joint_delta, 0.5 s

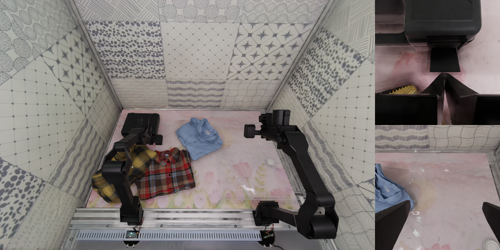R joints 1 71 73 -46 -1 1, 351 -295 269, 73 3 -68, 1 -100 -2, 86. L joints -1 106 66 -25 0 1, 421 298 37, 42 -1 -91, -3 -100 0, 0. Camera -115 61 868, 63 0 -78, 0 -100 1

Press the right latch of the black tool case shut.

L500534584450501501500
